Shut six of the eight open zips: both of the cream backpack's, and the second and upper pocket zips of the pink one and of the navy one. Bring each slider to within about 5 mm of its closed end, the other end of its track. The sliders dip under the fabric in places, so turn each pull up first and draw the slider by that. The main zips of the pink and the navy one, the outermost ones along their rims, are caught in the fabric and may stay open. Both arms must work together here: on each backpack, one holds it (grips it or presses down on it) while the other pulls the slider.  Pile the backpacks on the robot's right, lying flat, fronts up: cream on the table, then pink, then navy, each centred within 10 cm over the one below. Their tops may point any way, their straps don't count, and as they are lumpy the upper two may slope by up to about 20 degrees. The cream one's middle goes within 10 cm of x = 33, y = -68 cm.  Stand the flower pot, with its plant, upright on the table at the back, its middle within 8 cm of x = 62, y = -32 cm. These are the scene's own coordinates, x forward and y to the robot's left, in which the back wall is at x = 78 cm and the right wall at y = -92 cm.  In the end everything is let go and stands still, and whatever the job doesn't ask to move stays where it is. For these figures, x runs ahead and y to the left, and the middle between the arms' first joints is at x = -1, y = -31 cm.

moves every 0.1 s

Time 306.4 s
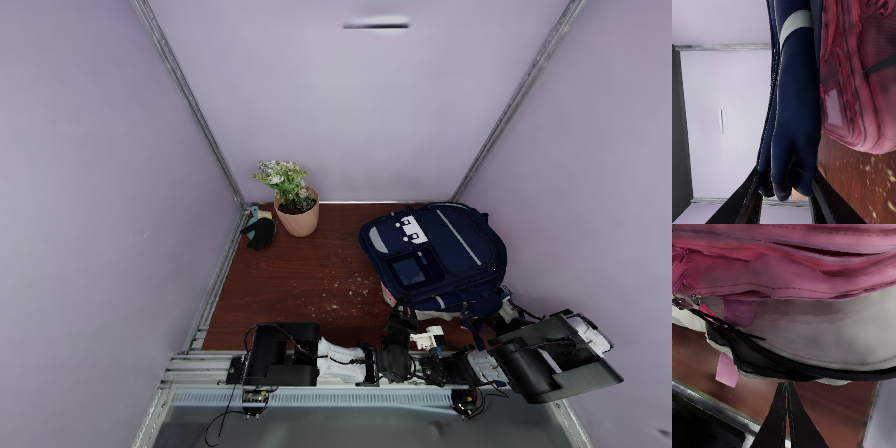C550 R619682296474582551592505539000 L547647301535498594498600503035

R497499504 L501457493495509457490
R498498503 L501456493495509457490
R498498503 L501456493495509457490
R498498503 L501456493495509457490
R498498503 L501457493495509457490
R498498503 L501457493495509457490
R498498502 L501457493495509457490
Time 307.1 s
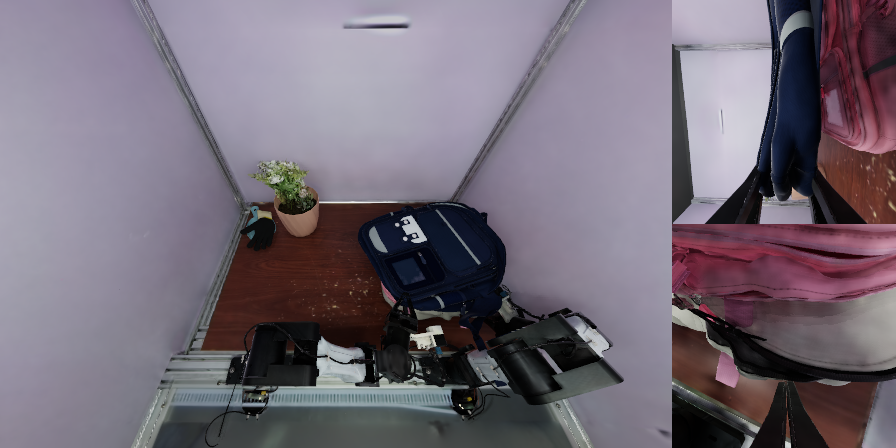C550 R619682296474582551592505539000 L546647301535498594498600503035

R498499502 L501457493495509457490
R498499501 L501458493495509457490
R498500501 L501459493495509458490
L501461493495508459490
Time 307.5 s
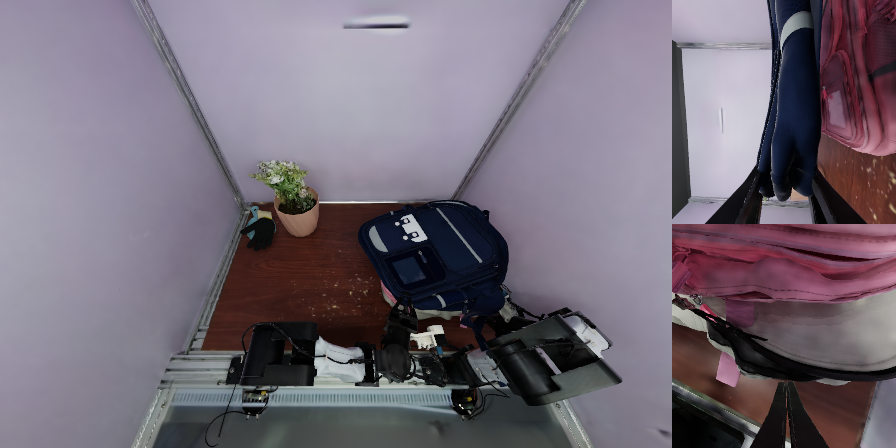C550 R619682296474582551592504540000 L546646301536497593501600503035

L501464493496508460490
L501465494496507461490
L499467495495506463490
L496470497495504465490
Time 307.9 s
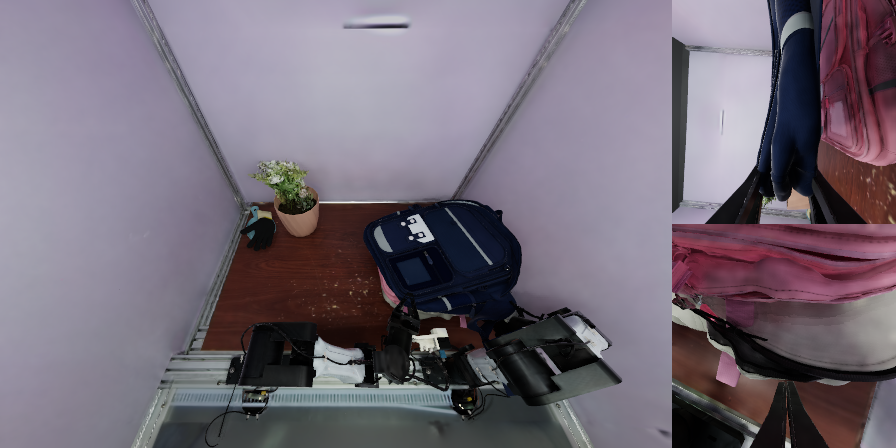C550 R619682296474582551592504540000 L548644299541495591506600503035

L494471499495502466490
L493471500495502467490
L493472500495501467490
L493472500495501467490
L493472500495501467490
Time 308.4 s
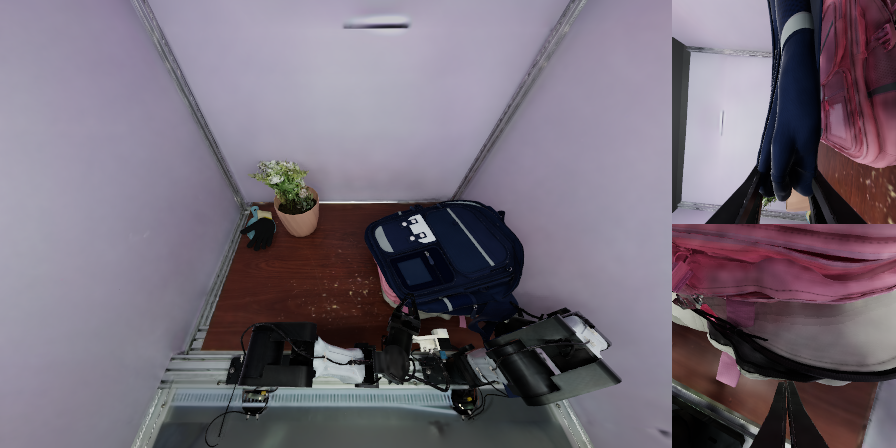C550 R619682297474582552592504540000 L549644299542495591506600502035

L493472500495501467490
L491472502494500467490
L490472503494499468490
L489472503494499468490
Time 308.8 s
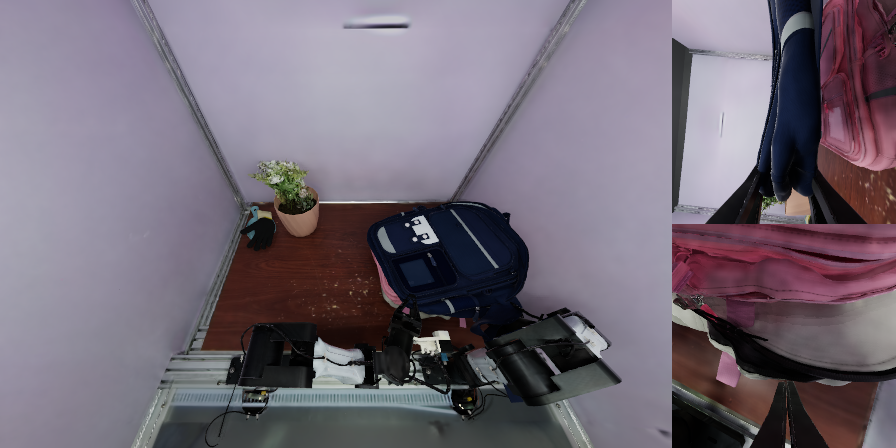C550 R619682297474581552592504540000 L550644298543495590508600502035

L489472503495499469490
L489472503495498469490
L489472504495498469490
R512497490495506498500 L491472502494500468490
R524495480491511496500 L493471500494501467490
R534492470486515494500 L493472500495501468490
R542491464482516491500 L493473500495501470490
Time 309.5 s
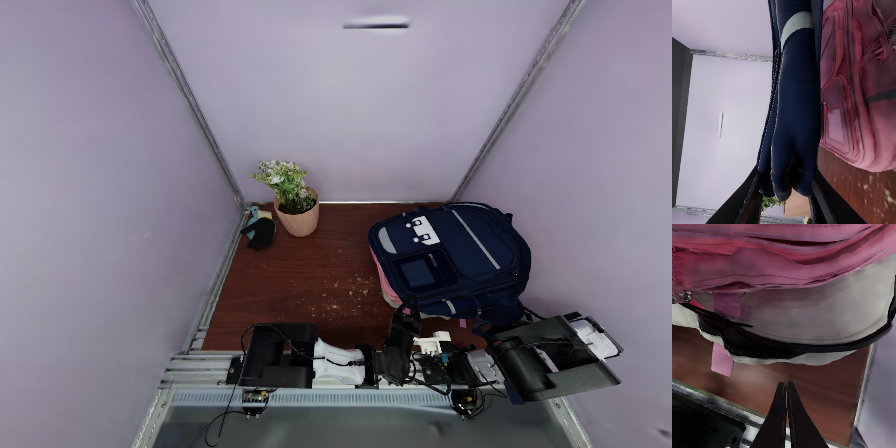C550 R624680293481584551595503530000 L550644298545495589509600502035

R539485463480517491514 L493474501495500471490
R535479464480518492506 L492475502495499472490
R527462469483521492509 L491476503495499473490
R520449474486523492500 L491476503495498474490
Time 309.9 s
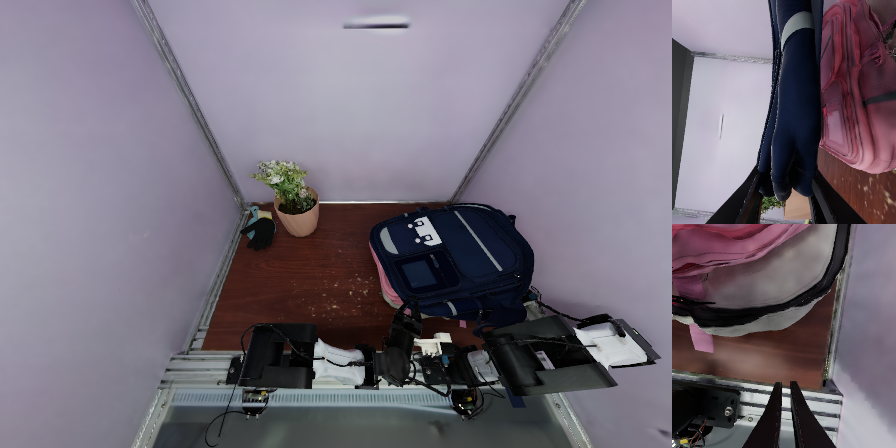C550 R634671286497590543599498513009 L551644297546495589508600502035

R515437477489525493515 L491477503495498474490
R511433478490527494510 L491477503495498475490
R508434483491528496515 L496482510495500475490
R506437489491529496510 L500487517495501476490
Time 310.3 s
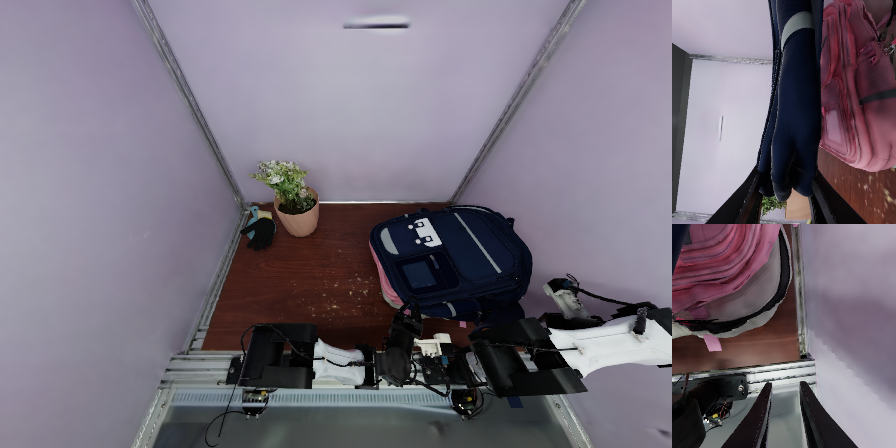C550 R638649284514591539599489490028 L551645297547496588506600502035

R503444502494525498517 L504492523495502475490
R501449514498521499512 L507496527495502475490
R499458529504517501518 L506501526494501475490
R500464541507514503512 L506506523494500477490
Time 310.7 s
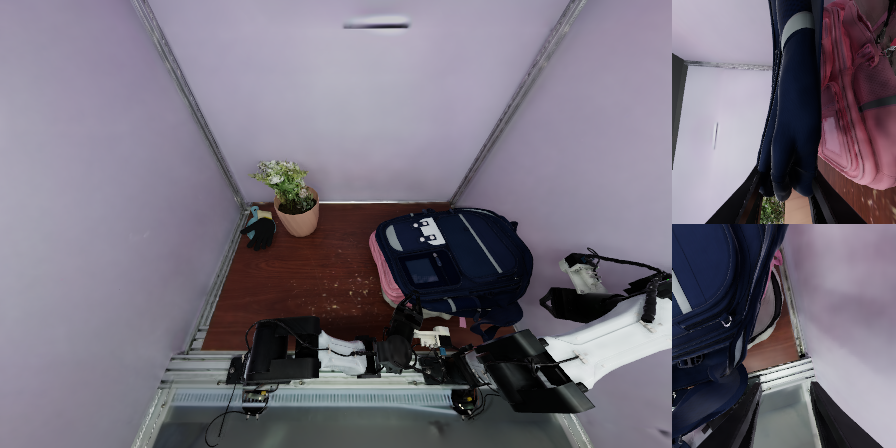C550 R635632293518590540597490478051 L554648303551498586504600500035

R500468553510512502519 L503510516494500477490
R502467561512511501513 L501511512494499477490
R504468565514511499520 L498509509494497475490
R508466568516512497513 L495507509493496474490
